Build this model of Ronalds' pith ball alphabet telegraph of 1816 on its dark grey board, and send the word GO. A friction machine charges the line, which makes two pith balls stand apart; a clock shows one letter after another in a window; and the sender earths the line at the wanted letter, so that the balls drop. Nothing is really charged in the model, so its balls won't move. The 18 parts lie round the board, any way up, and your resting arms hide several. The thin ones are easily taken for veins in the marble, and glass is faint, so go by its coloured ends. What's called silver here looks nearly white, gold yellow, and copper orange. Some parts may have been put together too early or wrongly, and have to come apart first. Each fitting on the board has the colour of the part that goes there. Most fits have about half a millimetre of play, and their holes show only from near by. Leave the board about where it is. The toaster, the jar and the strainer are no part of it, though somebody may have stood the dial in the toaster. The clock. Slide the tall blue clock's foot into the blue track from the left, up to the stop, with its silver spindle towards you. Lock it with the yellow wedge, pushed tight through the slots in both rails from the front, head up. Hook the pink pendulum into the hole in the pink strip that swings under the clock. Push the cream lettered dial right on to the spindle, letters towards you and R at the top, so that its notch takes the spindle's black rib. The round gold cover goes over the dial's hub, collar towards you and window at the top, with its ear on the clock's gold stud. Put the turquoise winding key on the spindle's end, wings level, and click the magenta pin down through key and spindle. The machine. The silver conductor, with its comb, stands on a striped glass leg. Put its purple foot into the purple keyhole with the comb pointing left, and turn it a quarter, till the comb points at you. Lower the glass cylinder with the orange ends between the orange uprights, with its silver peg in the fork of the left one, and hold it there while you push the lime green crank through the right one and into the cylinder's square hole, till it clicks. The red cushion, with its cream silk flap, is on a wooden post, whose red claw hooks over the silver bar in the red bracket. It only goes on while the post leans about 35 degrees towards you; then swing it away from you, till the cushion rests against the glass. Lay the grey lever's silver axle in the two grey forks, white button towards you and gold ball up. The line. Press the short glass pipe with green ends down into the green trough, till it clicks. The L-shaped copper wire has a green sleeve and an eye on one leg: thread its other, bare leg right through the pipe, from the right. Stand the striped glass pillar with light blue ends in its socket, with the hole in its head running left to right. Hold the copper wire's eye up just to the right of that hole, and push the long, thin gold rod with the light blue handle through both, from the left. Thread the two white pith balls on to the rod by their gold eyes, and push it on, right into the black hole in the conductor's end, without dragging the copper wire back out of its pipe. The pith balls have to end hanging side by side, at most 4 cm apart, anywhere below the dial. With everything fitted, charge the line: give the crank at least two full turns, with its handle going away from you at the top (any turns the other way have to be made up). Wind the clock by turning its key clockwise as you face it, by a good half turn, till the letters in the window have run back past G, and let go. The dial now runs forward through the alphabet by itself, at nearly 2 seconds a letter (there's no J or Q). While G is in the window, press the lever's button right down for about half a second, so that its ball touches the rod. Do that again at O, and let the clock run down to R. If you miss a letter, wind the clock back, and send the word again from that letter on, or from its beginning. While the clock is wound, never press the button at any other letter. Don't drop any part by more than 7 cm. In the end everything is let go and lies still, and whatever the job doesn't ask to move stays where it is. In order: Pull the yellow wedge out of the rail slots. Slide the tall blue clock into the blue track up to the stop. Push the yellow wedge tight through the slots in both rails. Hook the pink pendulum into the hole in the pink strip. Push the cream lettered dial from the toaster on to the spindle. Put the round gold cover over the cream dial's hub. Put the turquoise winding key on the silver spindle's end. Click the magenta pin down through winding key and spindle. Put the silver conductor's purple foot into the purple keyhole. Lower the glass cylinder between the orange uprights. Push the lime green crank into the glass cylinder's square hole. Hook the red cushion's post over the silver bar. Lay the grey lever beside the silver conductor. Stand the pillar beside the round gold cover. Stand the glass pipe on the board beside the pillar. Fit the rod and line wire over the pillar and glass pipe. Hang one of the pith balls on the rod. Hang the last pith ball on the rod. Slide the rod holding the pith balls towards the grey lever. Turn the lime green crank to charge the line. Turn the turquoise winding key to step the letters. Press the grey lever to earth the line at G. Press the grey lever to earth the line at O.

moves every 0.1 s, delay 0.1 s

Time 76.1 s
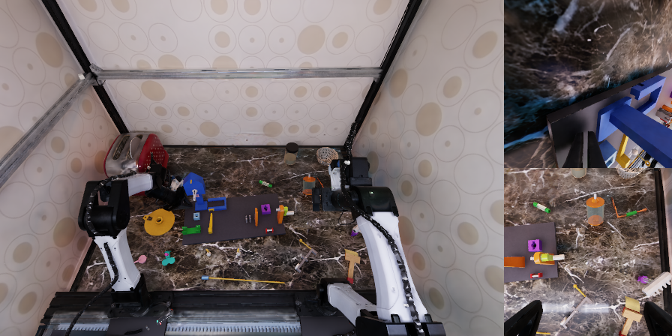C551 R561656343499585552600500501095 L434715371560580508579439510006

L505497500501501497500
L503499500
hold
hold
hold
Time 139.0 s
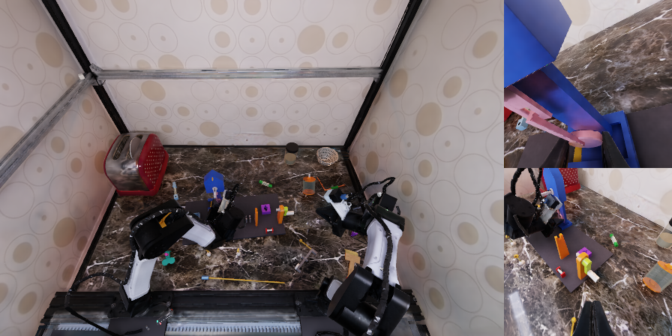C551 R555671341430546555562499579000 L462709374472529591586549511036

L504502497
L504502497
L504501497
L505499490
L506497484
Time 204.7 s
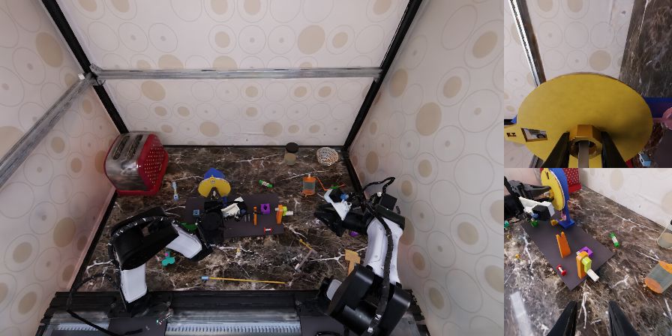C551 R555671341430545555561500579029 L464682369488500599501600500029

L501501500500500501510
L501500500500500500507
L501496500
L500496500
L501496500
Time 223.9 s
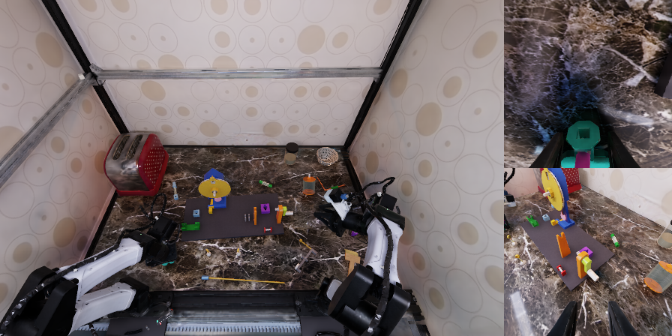C551 R555671341430545555561499579028 L420720319493598519596502527041

L501497502
L501497502
L501497502
L501497503
L501497504
L502497504
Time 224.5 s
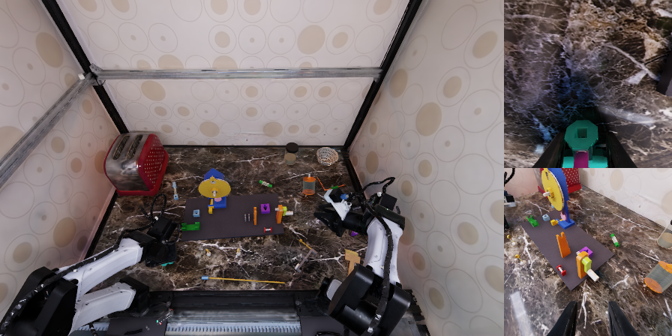C551 R555671341430545555561499579028 L420720319493598519596502527039

L502497504
L502497504
L502498504
L501498503
L501499502
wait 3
L501492499
L502484497
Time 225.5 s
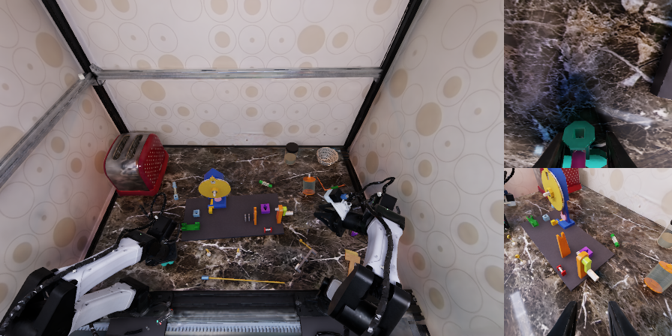C551 R555671341430545555561499579028 L420719319493598520596501527039

L502476495
L500475492
L498477487497499502500
L497479485496499502500
L496488486496499503500
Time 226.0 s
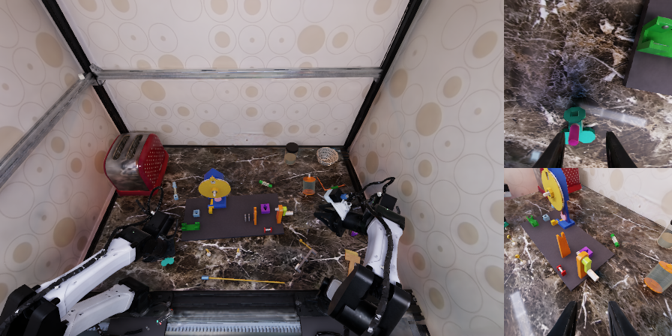C551 R555671341430545555561499579028 L422709320496597524597498526039

L495495489496498503500
L495502491496498503500
L496502494497498503500
L497502496498499502500
L497501497
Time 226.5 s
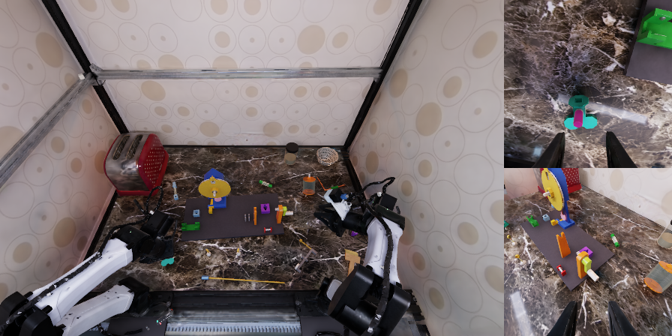C551 R555671341430545555561499579028 L422707318495598521596499526039

L497500498
L498501499
hold
hold
hold
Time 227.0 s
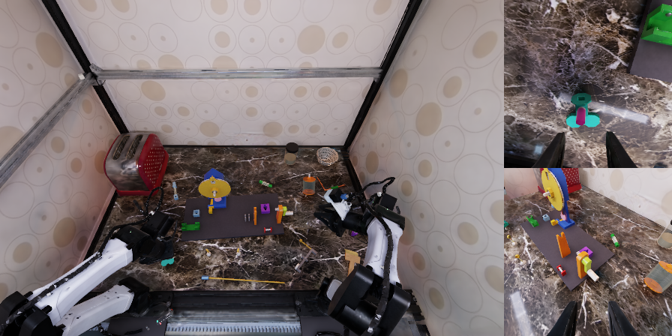C551 R555671341430545555561499579028 L421707317494598520596500527039

hold
hold
L498506501500499500490
L497510502500498500490
L497514502500497500495
L497513501
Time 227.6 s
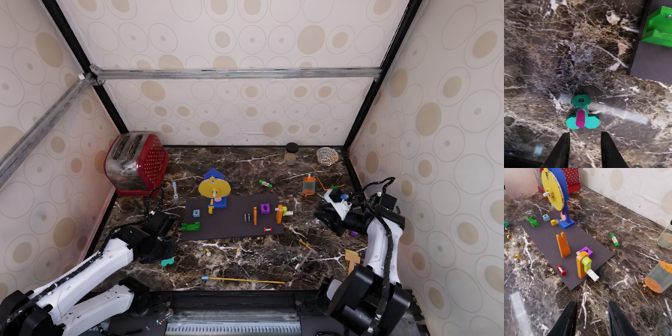C551 R555671341430545555561499579028 L421708318493598521596501527030

L497513501
L497512502500497499500
L496513502500497499500
L496513501
L497513501500498499500
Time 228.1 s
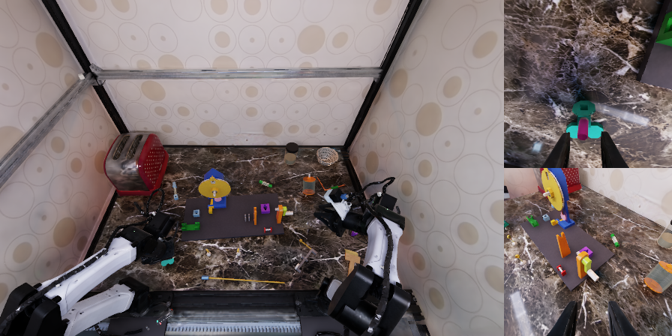C551 R555671341430545555561499579028 L420711318492598519595502530030

L499511500
L500508500
L500506500
L500505499
L499505498
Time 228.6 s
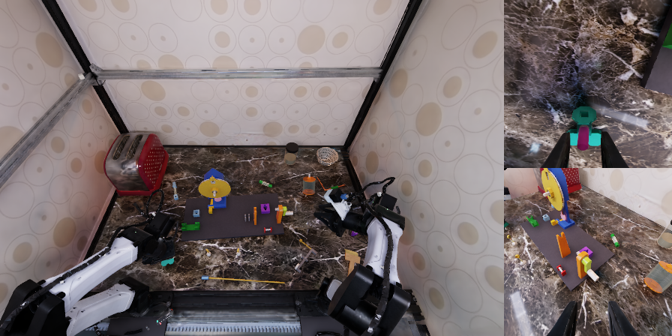C551 R555671341430545555561499579028 L420713319492598520595501532030

L499505497
L499505497
L500503498
hold
hold
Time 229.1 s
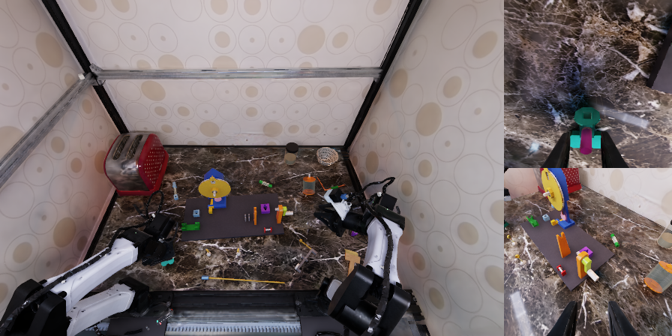C551 R555671341430545555561499579028 L419714318492598519595501532030

hold
hold
hold
hold
L500504501
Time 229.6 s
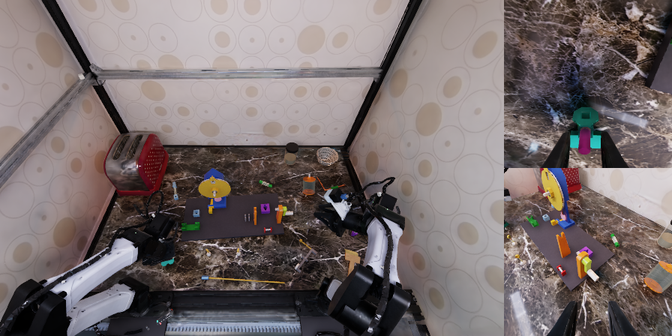C551 R555671341430545555561499579028 L419714318493598519595501532030

L500507502
L500510502
L500507502
L500506504
L501506505
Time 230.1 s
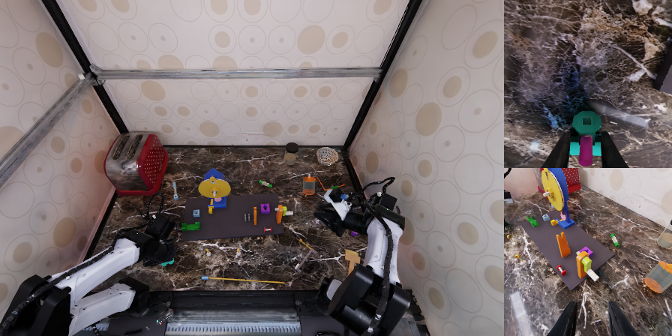C551 R555671341430545555561499579028 L419717318493598518595501532030

L500508504
L500508503
L501505503
L501502503
L501501502
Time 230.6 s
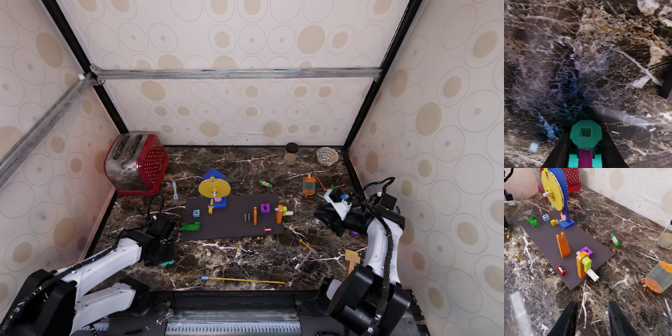C551 R555671341430545555561499579028 L419719319493598519595501532030

hold
hold
L500501500500500500476
L500501500500500500476
L500501500500500500489
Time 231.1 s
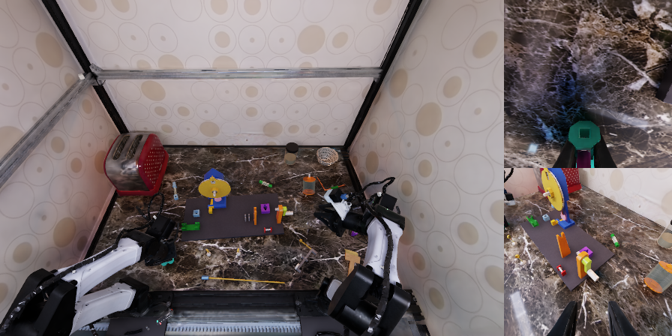C551 R555671341430545555561499579028 L419719319493598519595500532015

L500500500500500500493
L500500500500500500493
L500500500500500500493
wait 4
R491500500502503499507 L499493496498500500490
R481500501504507497507 L498486493497499501490
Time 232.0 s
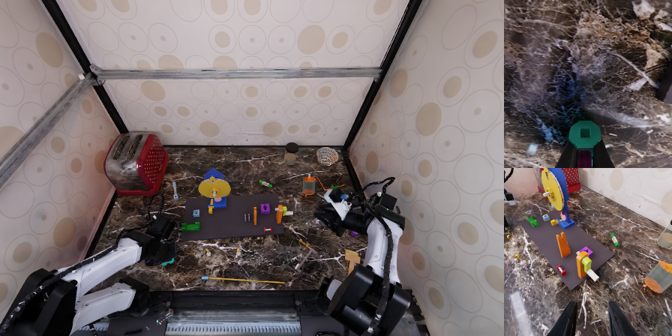C551 R555671341430545555561499579030 L419719320493598520595500532014

R467499495506510495509 L500477494497499500490
R464497494507513494506 L502469499499498498490
R466497496508515495507 L510463507500497495490
R470497500507518497500 L516461509499496493490
R475496503507519498505 L530457518499493490490
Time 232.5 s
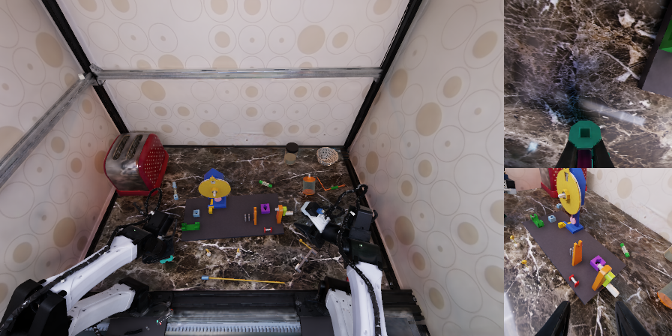C551 R536671332433544560561486578042 L421711320495598519595498532014

R480495506508520499500 L541455525499491486490
R484491508509522500505 L554456530499489482490
R485488510511522500500 L561457531499487478490
R482484510512522502500 L563458524499486475490
R480481510513523504500 L563459518499485473490
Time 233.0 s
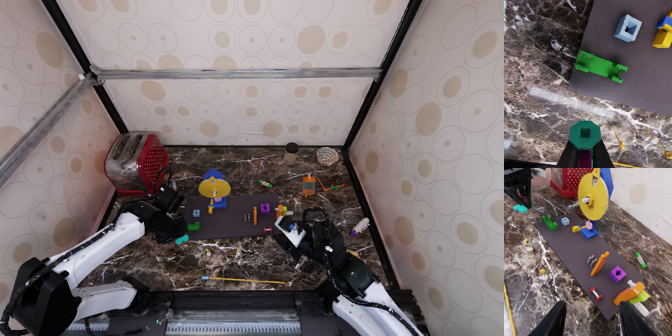C551 R519673324435544562559478578049 L438696333512597520590481540014

R470481506514522504507 L555461505499485473490
R461481502514522505507 L549462497499486473490
R450480497515520505508 L535464488500488476490
R442476495516519507505 L526462483503490477490
R434469495517517510500 L516469488503493483490
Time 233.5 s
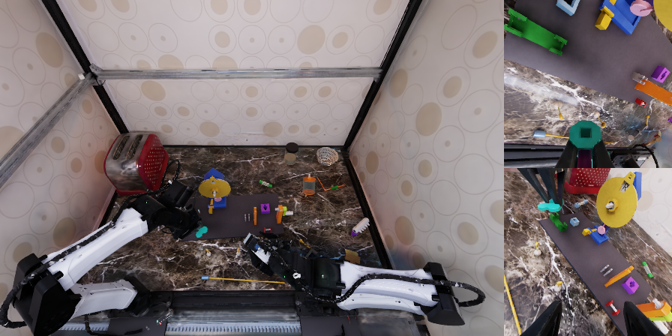C551 R500677316443546568556461573059 L455684333535591523575458551014

R429467495516515512500 L509483493501495489490
R433470501515513512500 L506493499499497495490
R436473505513511511500 L505497500499498497490
R452481515511510509500 L505496500
R465487521509509507500 L504496501
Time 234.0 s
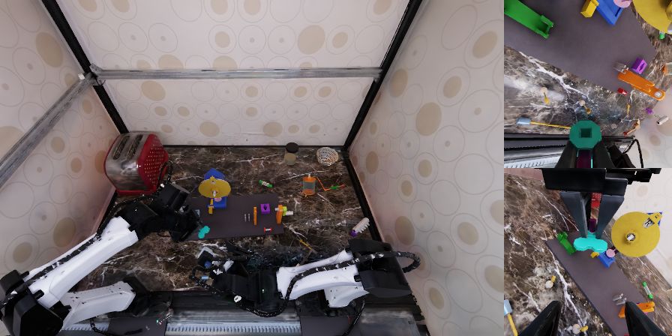C551 R472678312450537578558448562060 L457679330543587526568450554014

R483486519506508507500 L504496501
R492483515505507508500 L503496501
R496481509504506508500 L502497501
R497482507504505508500 L501497501
R498483507504505507500 L501497501
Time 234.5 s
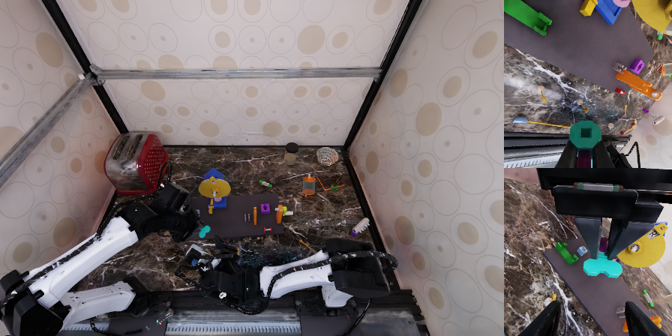C551 R466679315452535581560446559060 L458679330544586526566449555014

R498484507504505507500 L501497501
R498487506503505506500 L501498500
R499491504502503504500 L500498501
R500496502 L500498501
L500498501
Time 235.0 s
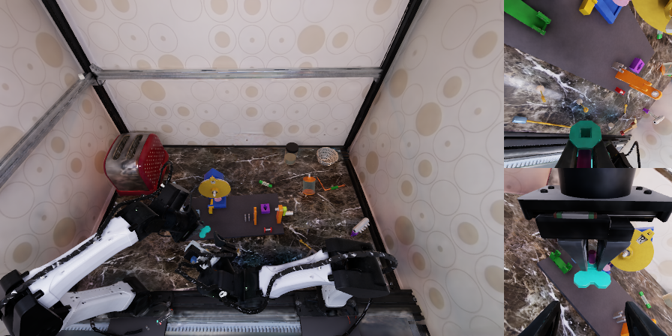C551 R465675316453529584565448555060 L458679330544586526567449555014

L500498501
R500503500 L500498501
R500503500 L500498501
R500503499
R500503499
R500502499
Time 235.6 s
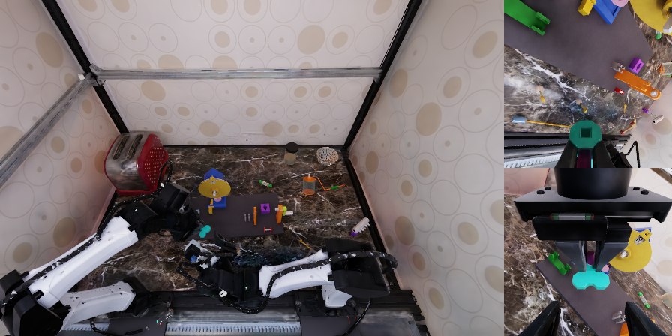C551 R465674317454528584566448554060 L458679330544586526566449554014

R500502499
R500502499
R500503499
R500502499
R500502499
R500502499
R500502499
R500502499
R500502499
R498504504
R496506509500500500500
R494507514500500501500
R492506517
R491502515500499503500
R491500512500498504500
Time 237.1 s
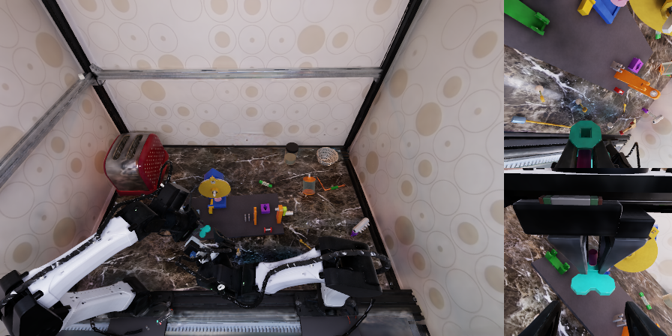C551 R464678321455530584565446554060 L458679330544586527566449554014

R491498509500498504500
R492496506500498504500
R493497506500499503500
R493497507501499503500
R492497508501500503500
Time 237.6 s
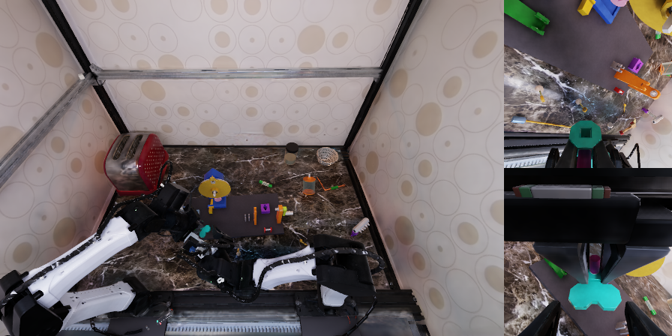C551 R462679324453530583564447555060 L458679330544586527566449554014

R492495509501500503500
R493493506501500504500
R493490504501500505500
R493488503501500505500
R494489502500500505500
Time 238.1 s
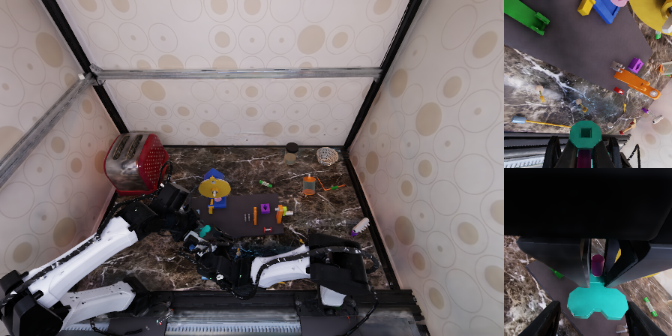C551 R462681326454530583564446555060 L458679330544586527566449554014

R494489502500500505500
R494490502500500505500
R495491502500500504500
R497494502
R499497501
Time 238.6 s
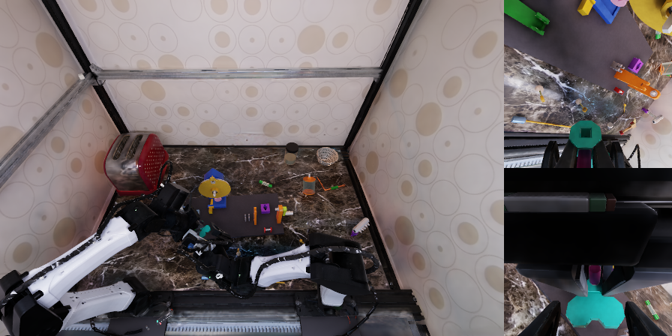C551 R460679326453529583565448555060 L458679330544586527566449554014

hold
hold
hold
R500500500500500500473
R500500500500500500473
